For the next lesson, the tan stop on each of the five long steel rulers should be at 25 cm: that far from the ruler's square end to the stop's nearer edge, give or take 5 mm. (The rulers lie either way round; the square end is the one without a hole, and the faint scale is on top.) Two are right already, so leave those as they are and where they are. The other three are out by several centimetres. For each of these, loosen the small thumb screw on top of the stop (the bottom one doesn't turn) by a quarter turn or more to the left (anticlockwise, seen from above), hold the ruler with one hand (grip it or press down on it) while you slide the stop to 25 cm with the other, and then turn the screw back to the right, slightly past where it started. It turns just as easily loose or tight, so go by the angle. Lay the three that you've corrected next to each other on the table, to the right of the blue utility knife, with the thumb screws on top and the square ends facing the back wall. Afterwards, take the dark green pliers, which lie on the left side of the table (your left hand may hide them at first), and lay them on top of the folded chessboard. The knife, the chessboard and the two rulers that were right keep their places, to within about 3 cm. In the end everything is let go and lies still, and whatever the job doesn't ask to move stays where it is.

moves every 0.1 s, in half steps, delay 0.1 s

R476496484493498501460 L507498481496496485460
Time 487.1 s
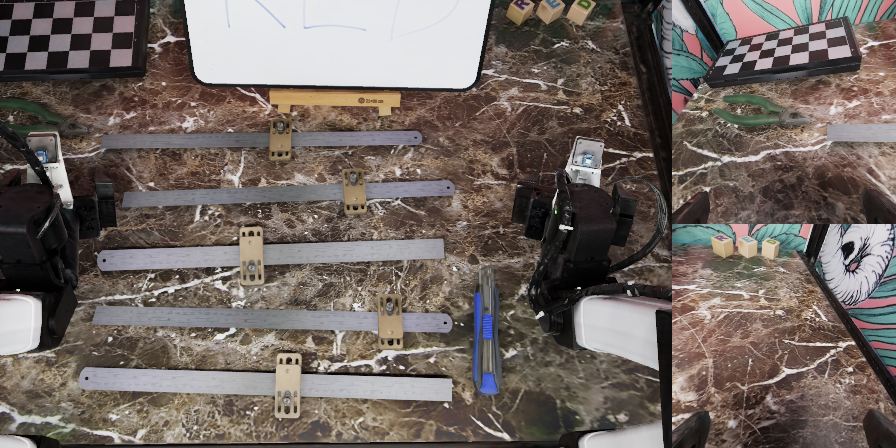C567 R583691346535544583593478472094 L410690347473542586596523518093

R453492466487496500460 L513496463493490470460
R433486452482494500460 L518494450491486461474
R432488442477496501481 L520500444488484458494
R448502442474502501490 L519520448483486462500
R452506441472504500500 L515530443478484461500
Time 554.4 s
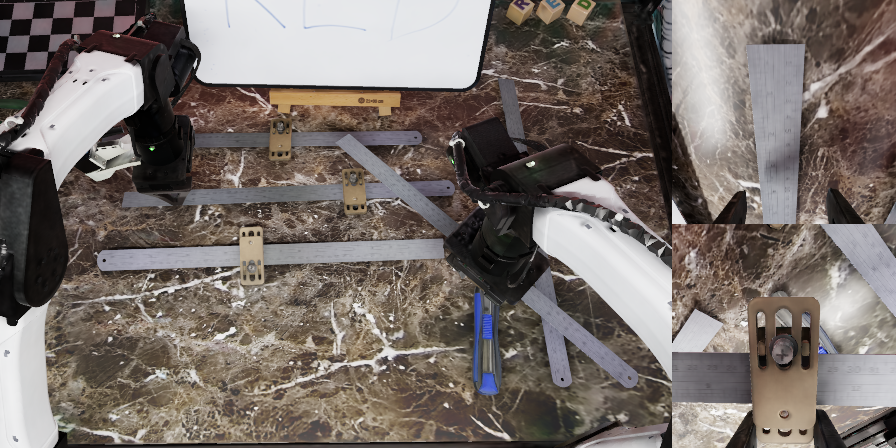C567 R548688310501600495570496429031 L447703348503599488495512599049

R592500522506554500490 L497538484490500503500
R588500520506554500490 L497530487490498503500
R586502521507554499490 L497526490491498502500
R585504520506554500490 L496522493491498502500
R586508521504554499490 L496518493494498502500
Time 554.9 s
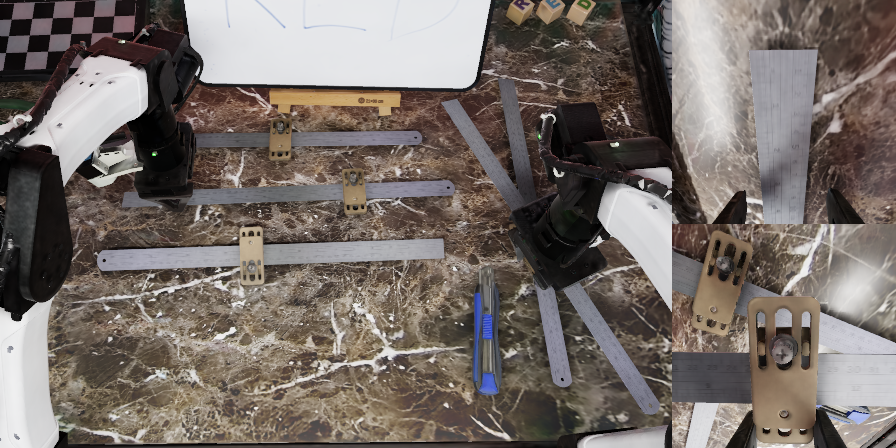C567 R564689314500600496544496410031 L447706347502599485495515599049

R583522521503552500490 L499516493494500502500
R579528525504550499490 L499516493494500502500
R558522525507538499490 L498514494
R538530520509526498490 L496508495
R523538518507516499490 L497504497
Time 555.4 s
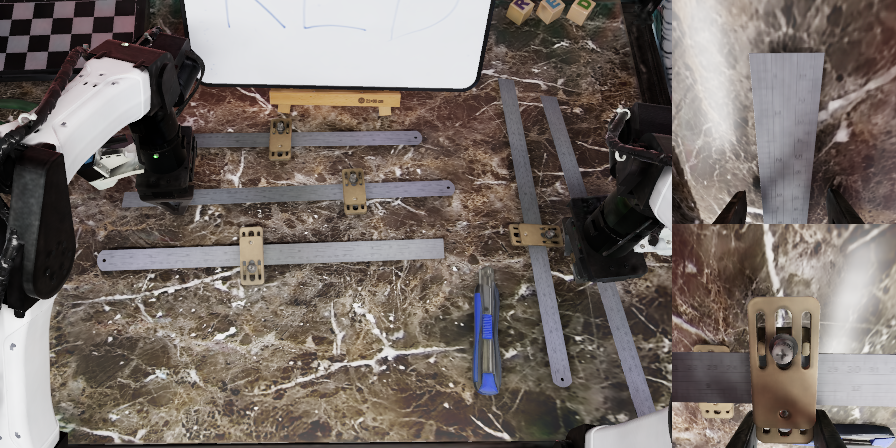C567 R580694316499600495512495401031 L446708346502599483495517598049

R517544511506512498490 L499504498
R514538504503510500490 L500504497
R510532502504508499490 L499504498
R508526504504506499490 L497504497
R506526500504504499490 L497504497
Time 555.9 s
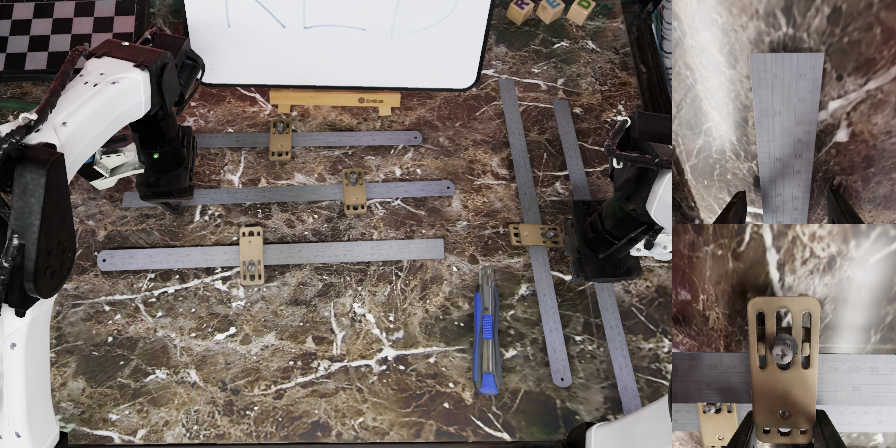C567 R582700318499600497506497400031 L446708346502599483495517598049

R506520498 L497504497
R506518498 L499504498
R506518498 L499504498
R506518498 L499504498
R505520496 L499504498
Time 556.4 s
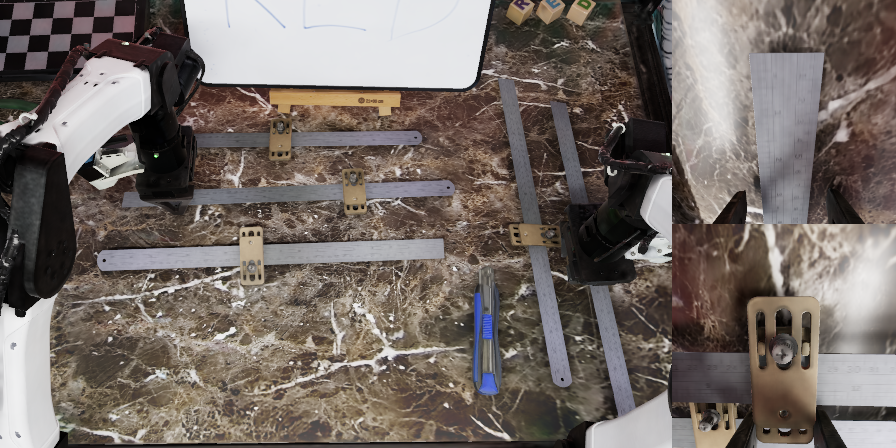C567 R582704319499600498506498400031 L446708346502599483495517598049

R505518496 L499504498
R505514496 L499504498
R505510496 L499504498
R505506496 L499504498
R505506493
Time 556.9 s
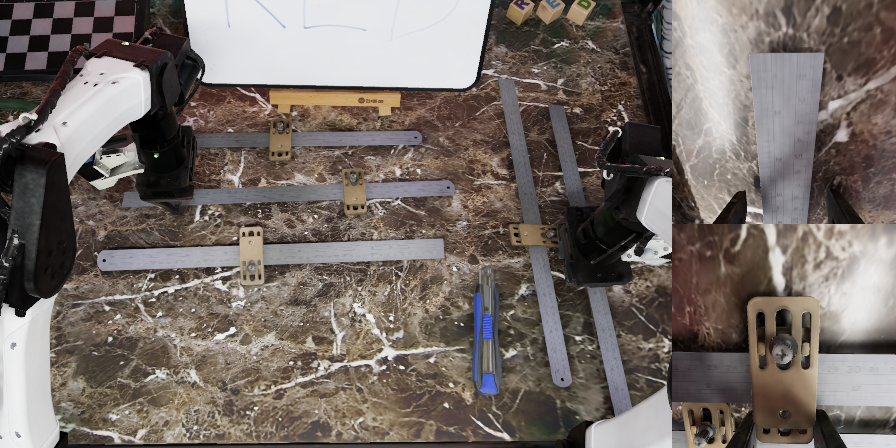C567 R582706319499600498506498400031 L446708346502599483495517598049

R505506493
R504506492
R505502493
R503500497
hold
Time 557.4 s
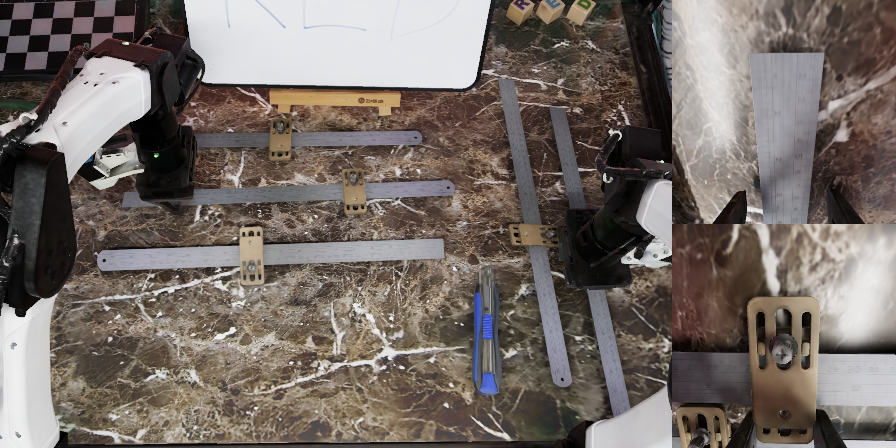C567 R582707319499600498505498400031 L446708346502599483495517598049

hold
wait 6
L499502498
L499502498
R500498500500500500514 L499502498500500500460
R500498500500500500513 L499502498500500500460
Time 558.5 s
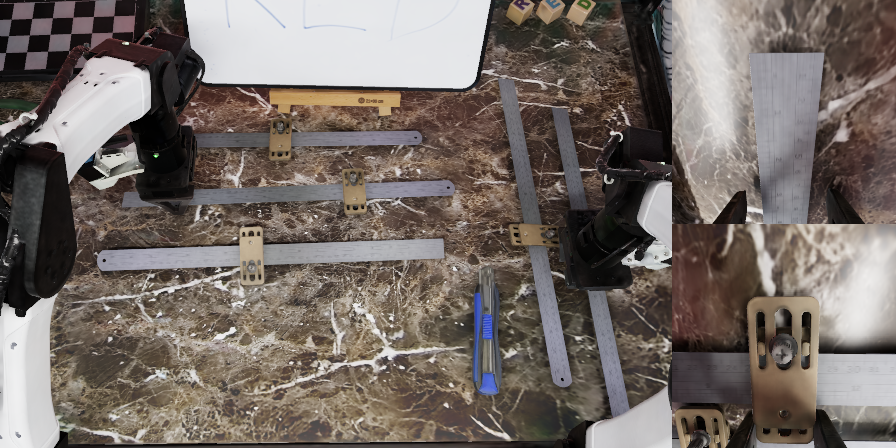C567 R583707318499600498504498400031 L446708346502599483495517598049

R501498502500500500512 L500500494497500500472
L500500494499500498474
L500500494499500498474
L500500494499500498474
R501494504503500500500 L500500494
R501486507506500498500 L500500494
R502474512512500498500 L502500493
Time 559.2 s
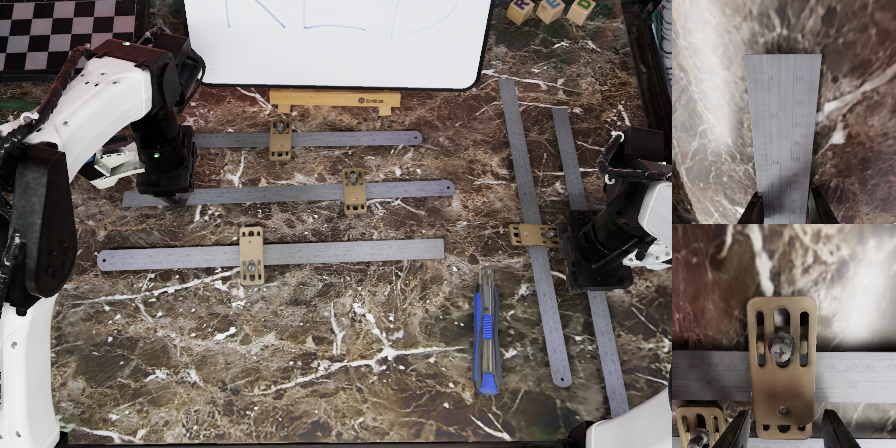C567 R583706318499600498504498400043 L446708347501599483495517598027

R502464514516500497500 L502500493
R501450517520496496500 L502492493
R500442518522494495500 L500486494
R493438514516478494500 L500476494499500496490
R486440509510464494500 L502466496
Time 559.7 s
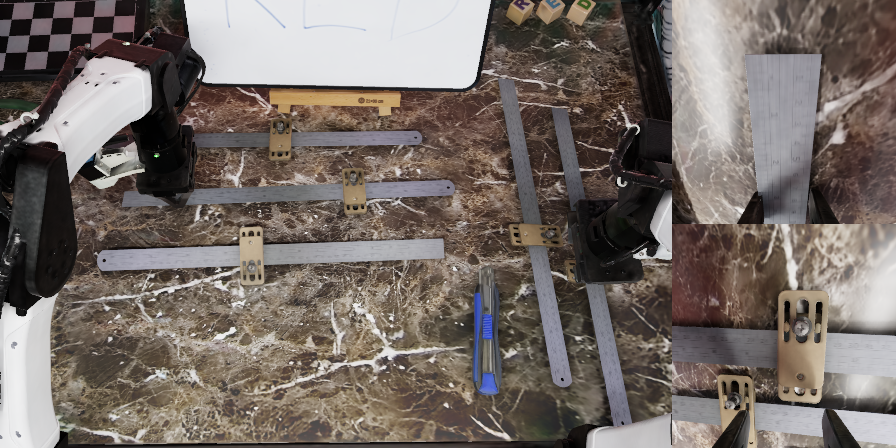C567 R583698321501600510505510401043 L446708347501599483495517598027

R481448503502454493500 L502448496499500493490
R475458498496446495500 L503432497499500490490
R476470497493452495500 L504424505504500489490
R482478497495462497500 L506422510505500488490
R486484499496470498500 L511426509507500486490
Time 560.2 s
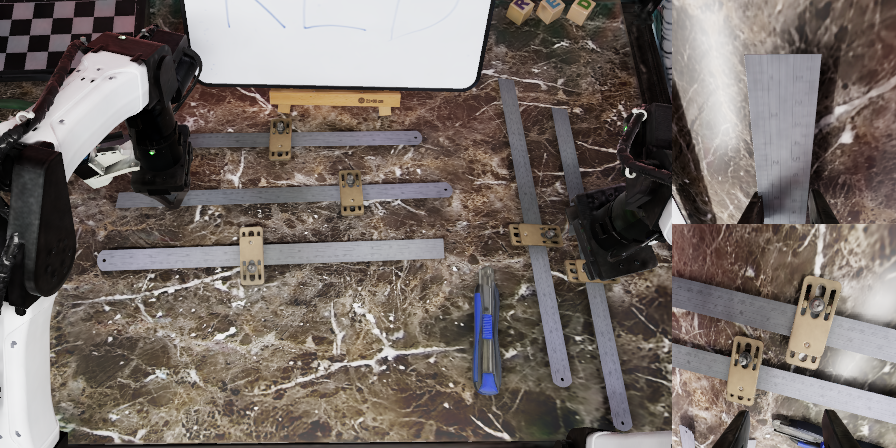C567 R581690320501599511525510404043 L445706345500598480494520598028

R488486502499476498500 L513428510508500485490
R488486505500478497500 L515430508508500485490
R488486508502478499500 L513428510510500484490
R488486508502480499500 L513426512510500484490
R491486511502482499500 L513430512511500485490
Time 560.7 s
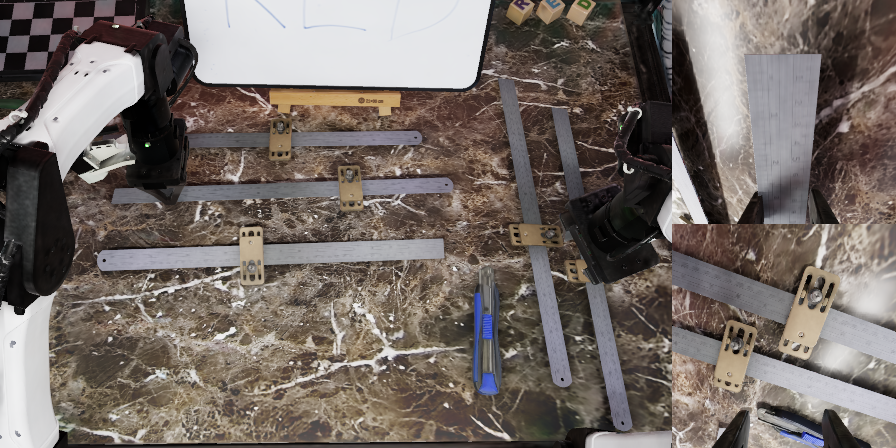C567 R579689318500600507537506407043 L445702345501598478495522597028

R492488512504486499500 L515434511511500485490
R492490512504490499500 L516440510511500485490
R493492511504492499500 L516442510511500485490
R493492511504492499500 L516442513512500487490
R495492512504494499500 L516442513512500487490
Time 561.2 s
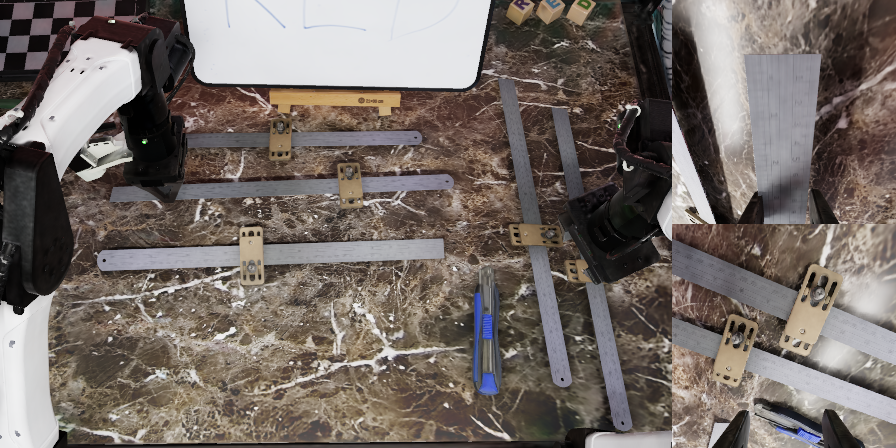C567 R579688318500600506542506409043 L445700345502597477495523597028

R498494510 L513446512512500487490
R500496506 L509454508511500491490
L504470505508500494490
L503488503
hold
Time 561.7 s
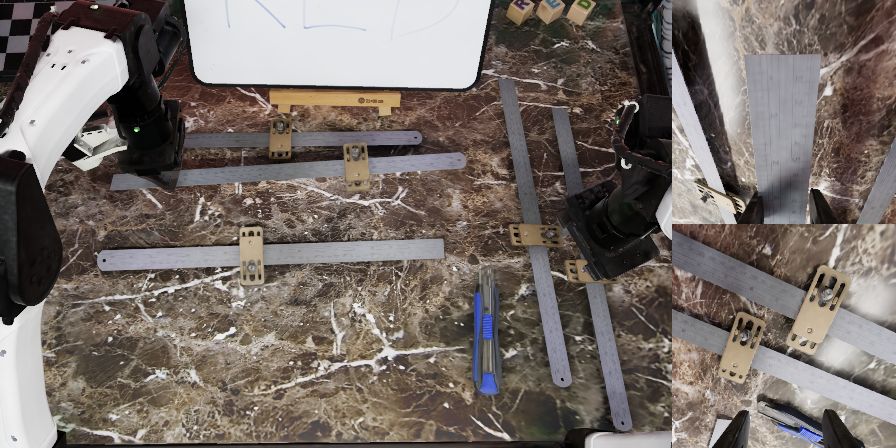C567 R578687319500600507544507410043 L446693347508598483496517598028

L498508501
L498508501
L498508501
L498508501
L498508501
L498508501
L498506501
L498506501
L500506500
R484492490497486500493 L496504474
R466482479494474500493 L493502448
R454476471492464499495 L489496422
R453474463489462499500 L492476423507502499490
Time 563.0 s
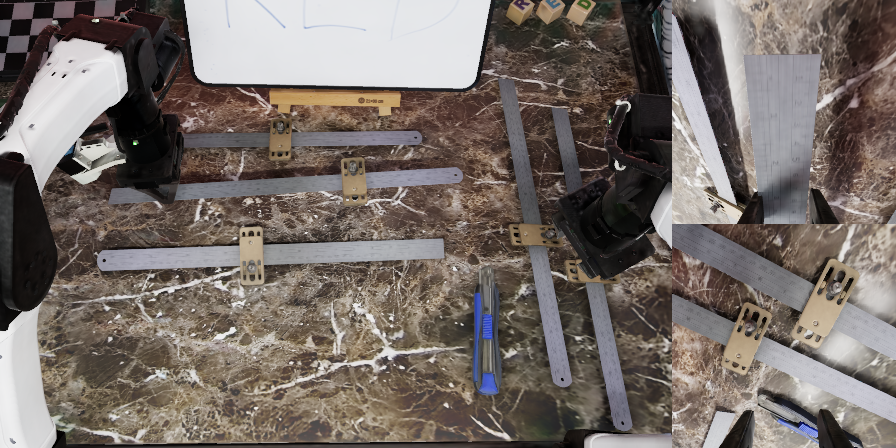C567 R575685319500600508550507414037 L445696341507597478496522597028

R462478461486466499500 L497468437513502500490
R465482459484466500500 L498478436513502500490
R464482457484466500500 L499490428508504501490
R464482457486466502500 L498496423507506502490
R460482458486466502500 L496496424507506502490
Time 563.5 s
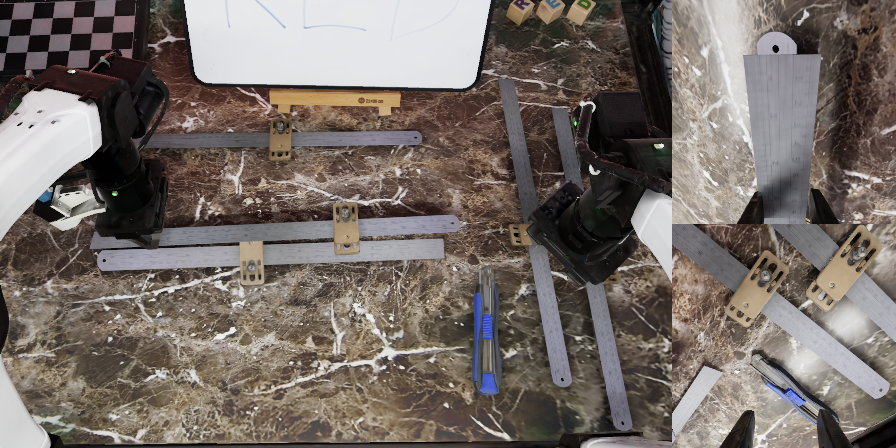C567 R567681315499600505568504427036 L443693324507598479498521598028

R457482458486464502500 L495498426508508501490
R455484459486466502500 L495500429508508501490
R448488460485464504500 L496516430508508504490
R442490460485464504500 L497530432507508505490
R446494464485468504500 L496534443507506505490
